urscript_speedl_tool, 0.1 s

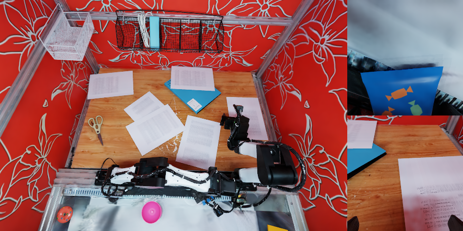R 353 859 462, 16 45 88, 99 -6 -15, 95. L 166 926 69, 3 100 -6, -89 0 -45, 86. Camera 939, 1 88 47, 100 -2 0

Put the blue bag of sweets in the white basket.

speedl(in_tool([0.000, 0.000, 0.000, 0.00, 0.00, 0.00]), a=5) # right
rq_move(2) # right
speedl(in_tool([0.000, 0.000, 0.000, 0.00, 0.00, 0.00]), a=5) # left
rq_move(36) # left
